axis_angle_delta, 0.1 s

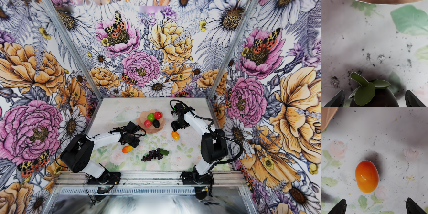R 314 -197 116, 14 6 -99, 40 -92 0, 77. L 249 149 18, 22 -13 -97, -52 -85 -1, 81. Camera -131 -58 889, 65 0 -76, 0 -100 0

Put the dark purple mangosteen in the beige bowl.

right gripper: 7.7
left position: 0.0 0.0 0.0; gripper: 7.7
